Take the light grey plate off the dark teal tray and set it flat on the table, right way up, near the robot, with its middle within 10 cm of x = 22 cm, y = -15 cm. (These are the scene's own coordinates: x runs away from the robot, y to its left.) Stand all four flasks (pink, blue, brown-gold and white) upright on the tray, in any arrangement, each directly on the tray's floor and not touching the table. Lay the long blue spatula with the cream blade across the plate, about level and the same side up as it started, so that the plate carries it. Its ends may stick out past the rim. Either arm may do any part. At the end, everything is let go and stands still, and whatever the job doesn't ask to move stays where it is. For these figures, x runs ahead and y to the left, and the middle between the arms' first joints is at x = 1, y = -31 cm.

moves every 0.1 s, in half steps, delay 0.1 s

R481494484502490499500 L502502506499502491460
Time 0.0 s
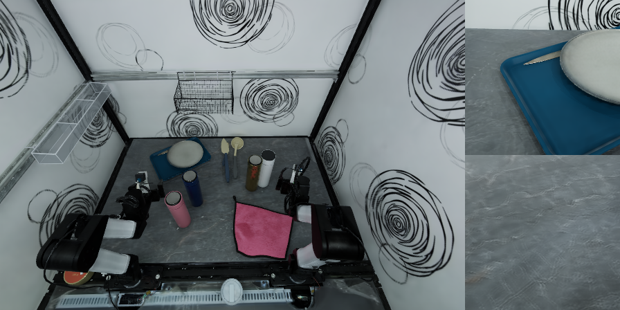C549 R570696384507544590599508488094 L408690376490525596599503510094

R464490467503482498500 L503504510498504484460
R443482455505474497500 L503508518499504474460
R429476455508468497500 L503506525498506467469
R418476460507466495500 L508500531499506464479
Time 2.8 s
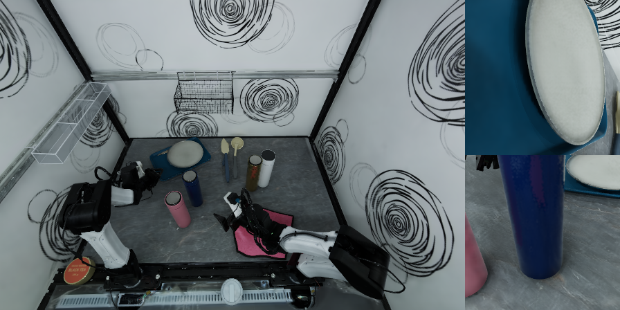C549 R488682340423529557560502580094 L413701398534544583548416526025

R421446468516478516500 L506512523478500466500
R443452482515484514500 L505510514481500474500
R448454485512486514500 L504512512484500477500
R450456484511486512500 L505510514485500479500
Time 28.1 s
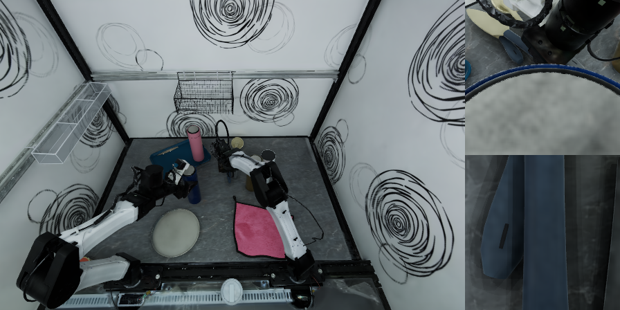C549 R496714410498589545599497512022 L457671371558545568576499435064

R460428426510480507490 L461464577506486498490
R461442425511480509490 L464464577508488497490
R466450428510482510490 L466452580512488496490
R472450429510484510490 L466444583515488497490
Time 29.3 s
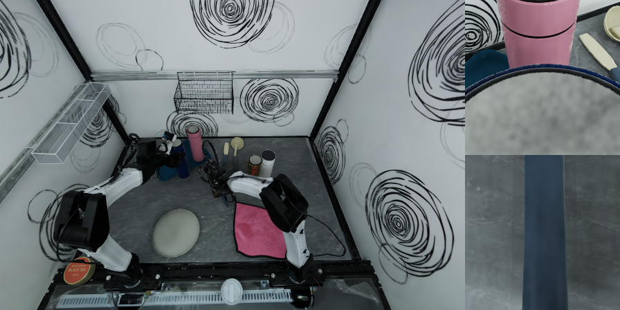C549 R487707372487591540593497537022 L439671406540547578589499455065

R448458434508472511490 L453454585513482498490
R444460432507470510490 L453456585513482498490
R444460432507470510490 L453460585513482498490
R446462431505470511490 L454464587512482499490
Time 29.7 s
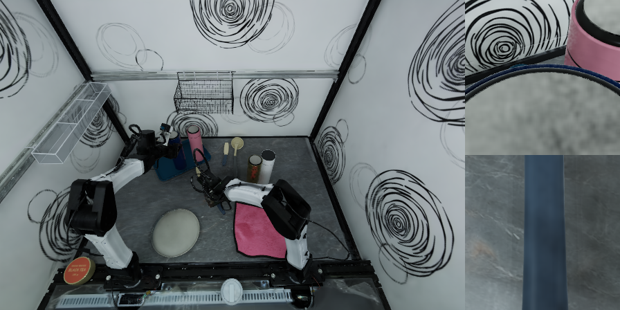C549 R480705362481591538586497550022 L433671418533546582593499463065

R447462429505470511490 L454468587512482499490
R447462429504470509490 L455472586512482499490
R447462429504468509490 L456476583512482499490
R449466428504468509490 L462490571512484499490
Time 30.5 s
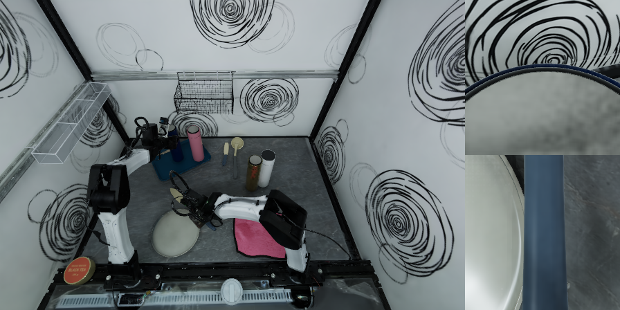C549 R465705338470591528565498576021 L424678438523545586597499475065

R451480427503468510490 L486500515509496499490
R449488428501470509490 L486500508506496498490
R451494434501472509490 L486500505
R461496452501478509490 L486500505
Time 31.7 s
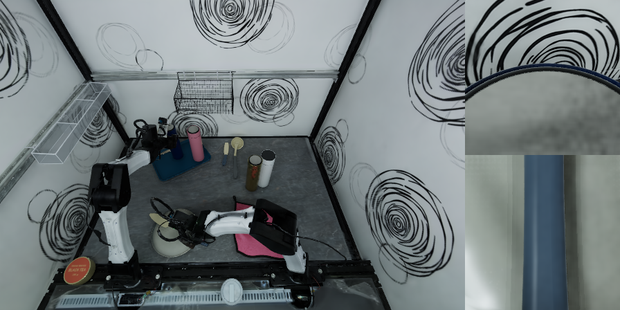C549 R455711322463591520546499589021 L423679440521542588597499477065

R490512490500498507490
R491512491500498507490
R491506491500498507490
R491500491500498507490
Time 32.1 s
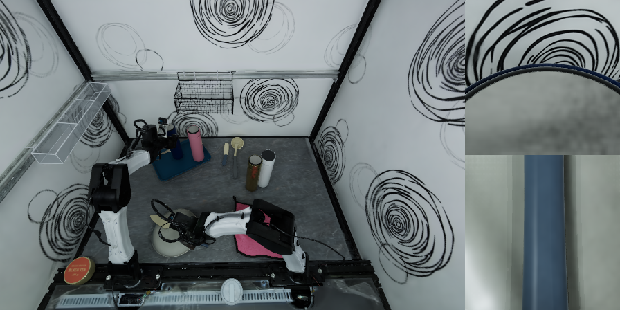C549 R455714322463591520546499589021 L423679440521542588597499477065

R493498490499498506490
R493498490
R495498489
R495498489
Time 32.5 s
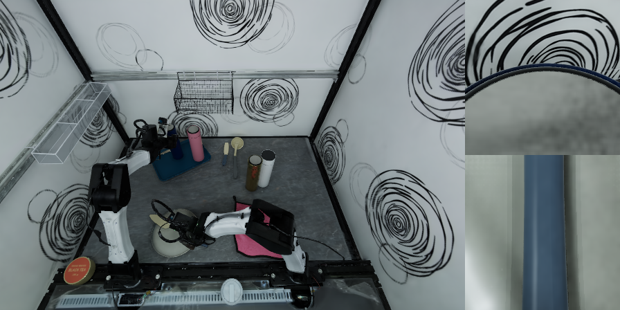C549 R455714322462590521546499589021 L423679440521542588597499477064

R496496491
R498496494
R499496496
R500496497
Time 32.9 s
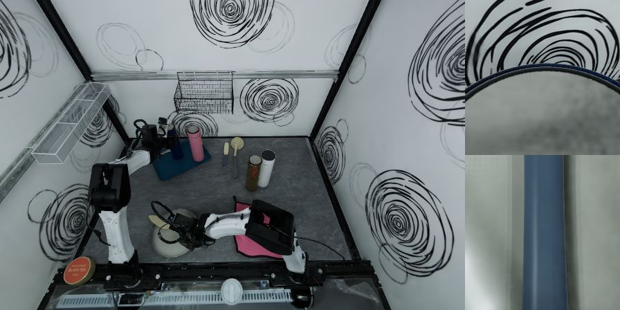C549 R454715322461590521545499589021 L423679440521542588597499477064

R500496497
R503496498
R502496499
R502496499
R502496499
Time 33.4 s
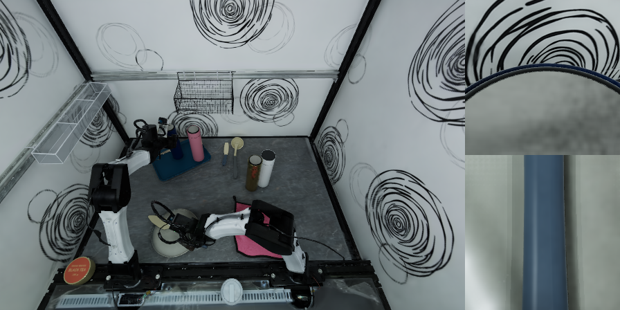C549 R454715322461590520545499589021 L423679440521542588597499477064

R502496499
R503496498
R502496499
R502496499
R501496502
R501496502
hold
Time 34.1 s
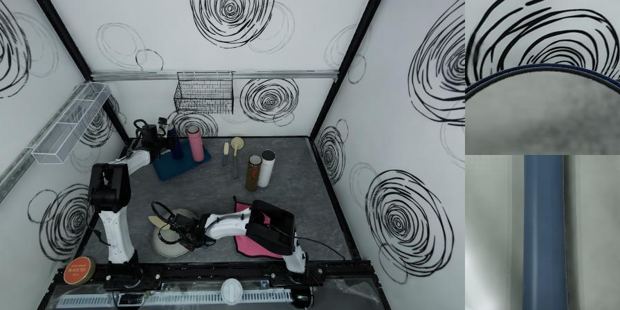C549 R454714321461590520545500589021 L423679440521542588597499477064

R500498503
R497498502
R497498502
R497498502501500502522 L500500500500500500520
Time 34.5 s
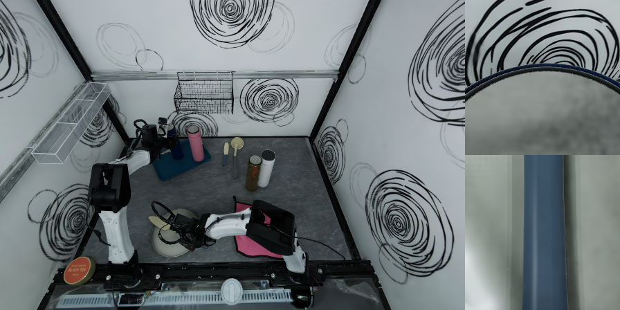C549 R455714321461590520545500589021 L423679440521542588597499477064

R497498502501500502522 L500500500498500501520
R497498502501500502519 L500500500498500501518
hold
L503502498
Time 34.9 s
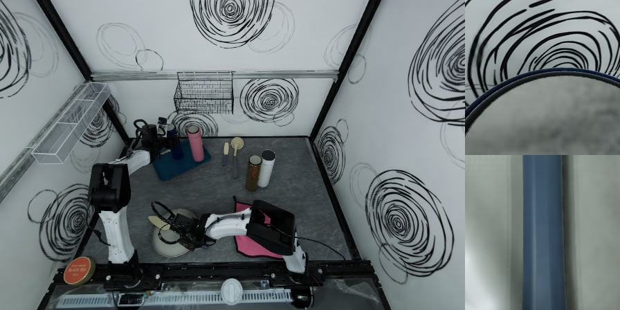C549 R454714321461590520545500589042 L422678440520541589597500478083

L503500498
R509476496 L497492475
R520454491 L491480453
R539442497502502503500 L486470429
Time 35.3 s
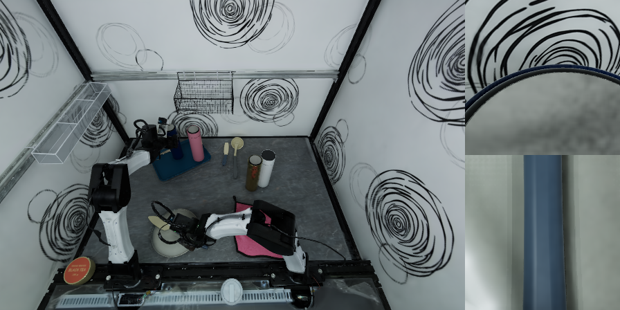C549 R455711321460589520545500589042 L422681438520543588598500478083

R555446505503506505500 L486444419
R573466519506512505500 L508434421507508500500
R580482534507516507500 L529444420507512500500
R580488551510520510500 L556466426503516498500
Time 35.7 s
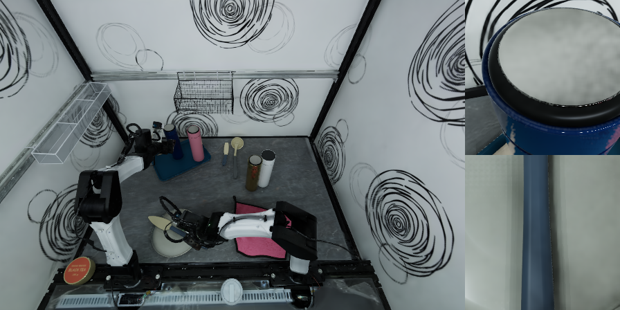C549 R464702320455586523546501589042 L419674425519543588598500478083

R572482559513522515500 L572480432503520498500
R564476560516520518500 L589482439503522498500
R562474559517520520500 L593480441505524497500
R564472560518520519500 L592474447505524497500
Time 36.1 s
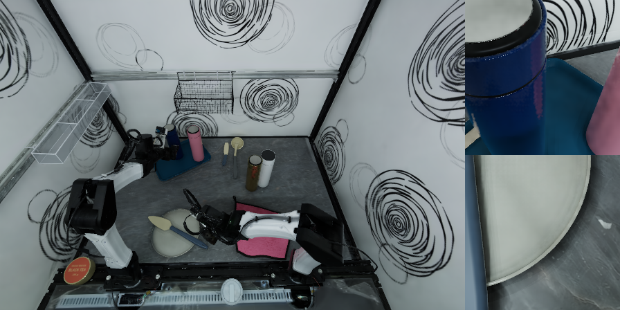C549 R477700327451581531556502583042 L429675416526545585596500471083

R564472560520518518500 L591470448507522495500
R564472560520518518500 L590470451507522495500
R564472560522518517500 L592474450505522497500
R565474557522518517500 L590476451505522497500
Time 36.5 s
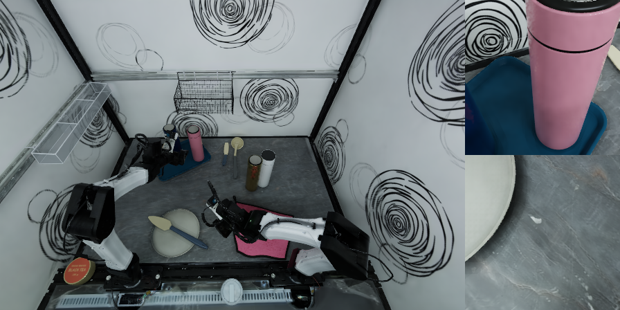C549 R487696334447574541563502577042 L441674410534545583592500462083

R565474554520516515500 L588476452505522497500
R565474554520516515500 L586480449505520497500
R564472552520514515500 L585480450505520497500
R565474550520512515500 L583480448505518497500
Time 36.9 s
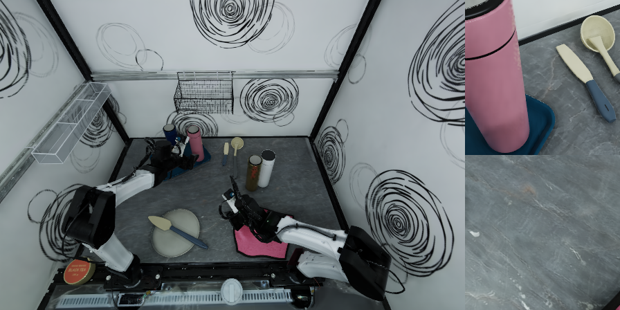C549 R500692342447565554572501569042 L455673403544544578587500451083

R564474548522512514500 L583476451505518497500
R562474546521510512500 L583476451504516495500
R561474545521510512500 L580476450504516495500
R561472545521510512500 L580478450504516495500
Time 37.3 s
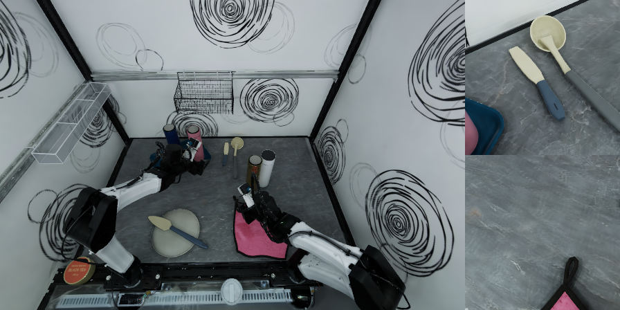C549 R512688350449555566579501561042 L468673396552544573581501442083

R560472543523510511500 L578476452504516495500
R560472543523508511500 L580476453504516495500
R560470543525508511500 L580474453503516493500
R560470543525508511500 L582474456503516493500
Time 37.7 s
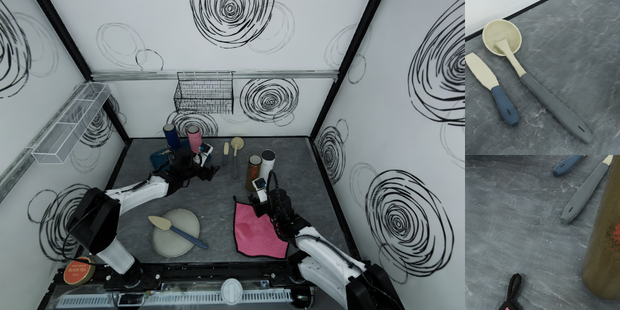C549 R526684358454544577586501551042 L482673388560544567574501433083

R559466542525508511500 L583472458503516493500
R560462543527506510500 L584474460503516493500
R557462543526506509500 L583484461499514496500
R535474529521502505500 L559492473498510497500
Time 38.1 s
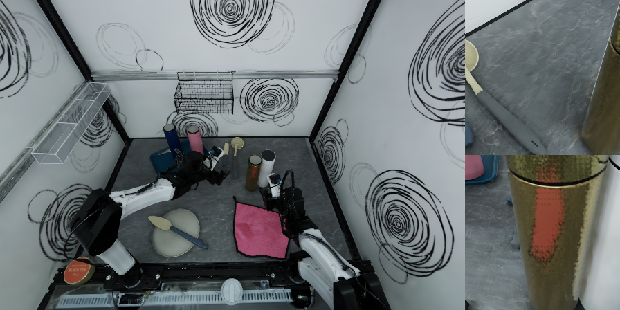C549 R538680365460533585591501542042 L495670381567542561567501426083

R527478525520500503500 L553494477498508497500
R527478525517500503500 L548494478498508497500
R534480527517504503500 L551494479498508497500
R528482522514502502500 L545496478499508498500
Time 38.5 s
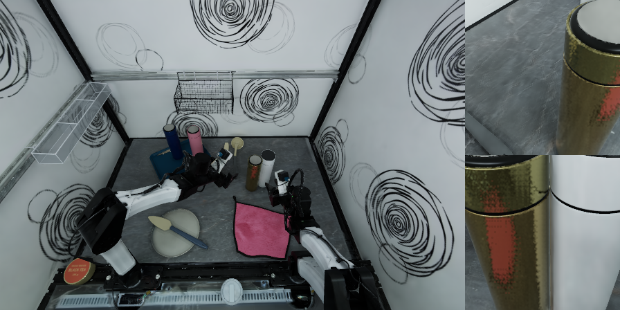C549 R544678368462526589592501539042 L502669378570542558564501423083

R519484521514500502500 L540496484497506500500
R516488518511500502500 L532498490
R513494518508500501500 L530498494498502497500
R512494516507502500500 L529500492496504498500
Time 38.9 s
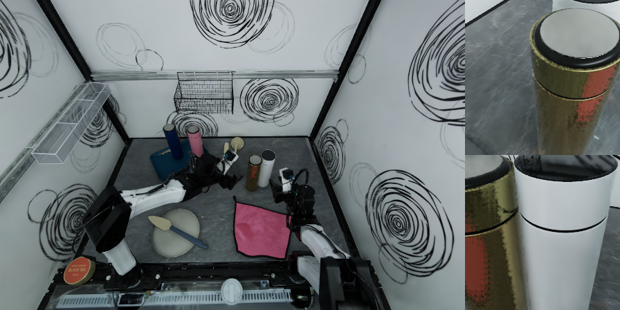C549 R547676371463522590593500538042 L506669377571542557562501421083

R514494517507502500500 L529500492
R514494517507502500500 L531496492
R517492517507504503500 L531496488498504497500
R510492515506502501500 L525498490
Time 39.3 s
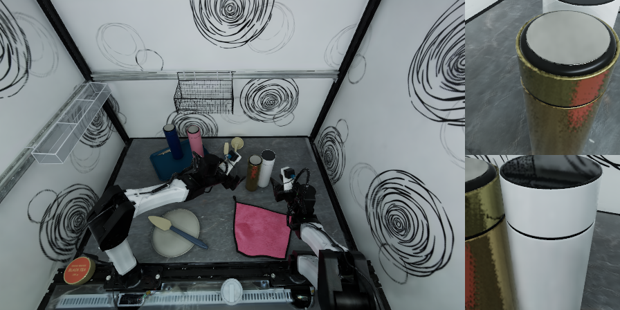C549 R548676372464519591593500537042 L510670376572542555560501420083

R508492511 L517496493
R506494508 L514494495
R506496508 L514492495
R506498508 L513494494
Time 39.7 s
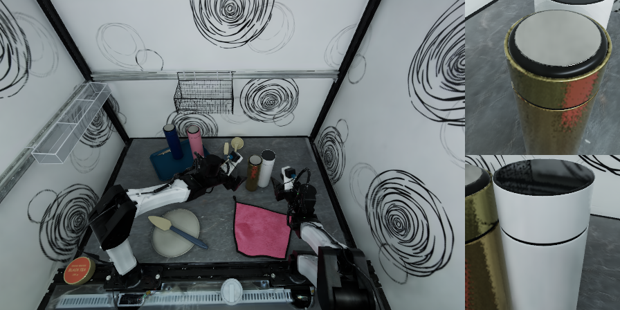C549 R549676373464518592593499536042 L510670376572542555560501420083

R506498508 L513494494
R503496508 L511496495
R502494506 L506498498
R501492504
